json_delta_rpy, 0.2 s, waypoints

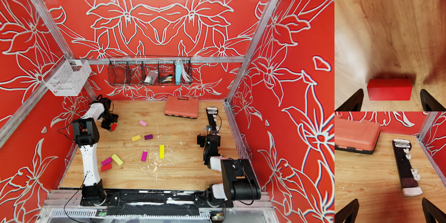R 353 -324 86, 88 -17 -44, -11 -98 15, 93. L 470 359 24, 2 0 -100, 96 -30 2, 80. Camera -121 -82 899, 64 3 -77, 1 -100 -2

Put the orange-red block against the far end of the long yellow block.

{"right": {"position": {"x": 0.0, "y": 0.0, "z": 0.1}}, "left": {"position": {"x": -2.2, "y": 0.9, "z": -6.2}, "rotation": {"roll": 0.4, "pitch": 0.5, "yaw": -0.1}, "grip": 0.88}}
